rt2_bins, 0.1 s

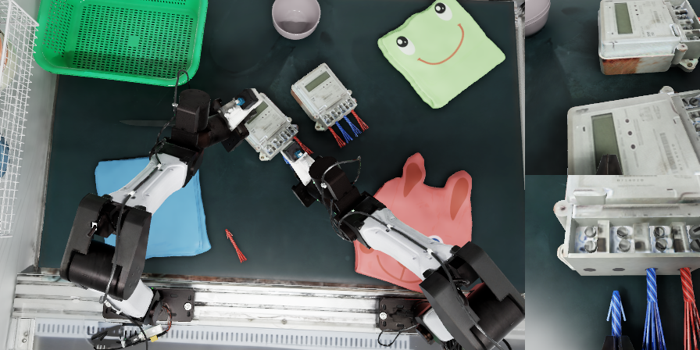R 318 -11 24, 48 49 -73, 71 -70 -1, 5. L 429 98 64, 48 -67 -57, -82 -58 -2, 0. Camera 175 59 940, 13 1 -99, 4 -100 0

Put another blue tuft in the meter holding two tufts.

0 128 128 128 128 129 128 255 128 128 128 127 128 128 255
